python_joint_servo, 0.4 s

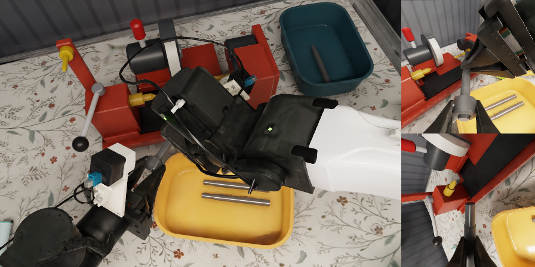R joints 48 91 70 -25 15 92, 319 -1 179, 62 34 -71, -50 -52 -69, 12. L joints -43 65 21 31 0 0, 266 57 173, 71 -66 -24, -68 -73 0, 28. Camera 61 -12 625, 48 -4 -88, -22 -97 -8
right.servo_j([0.844, 1.590, 1.218, -0.439, 0.264, 1.599])
right.gripper.move(0.012)
left.servo_j([-0.747, 1.143, 0.361, 0.548, -0.005, 0.003])
left.gripper.move(0.028)

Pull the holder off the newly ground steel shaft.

right.servo_j([0.843, 1.589, 1.216, -0.440, 0.267, 1.596])
right.gripper.move(0.000)
left.servo_j([-0.742, 0.997, 0.287, 0.480, 0.006, 0.008])
left.gripper.move(0.015)
